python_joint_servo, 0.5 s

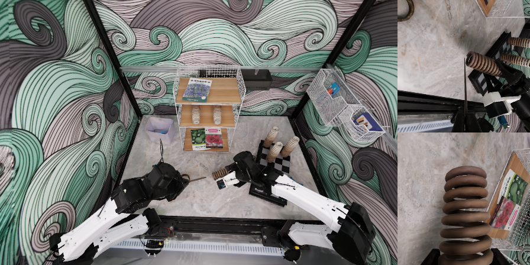R joints 47 78 55 -31 1 -78, 243 -44 151, 42 43 -80, 68 43 59, 48. L joints -48 42 56 -61 0 -91, 141 146 246, 47 -52 -71, 48 -52 70, 3. Camera -101 60 897, 61 7 -79, 8 -100 -2
right.servo_j([0.819, 1.353, 0.962, -0.543, 0.011, -1.357])
right.gripper.move(0.048)
left.servo_j([-0.843, 0.725, 0.981, -1.056, -0.002, -1.586])
left.gripper.move(0.003)

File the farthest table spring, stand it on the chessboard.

right.servo_j([0.977, 1.060, 0.981, -0.719, 0.187, -1.537])
right.gripper.move(0.022)
left.servo_j([-0.875, 0.745, 1.011, -1.069, 0.008, -1.580])
left.gripper.move(0.000)
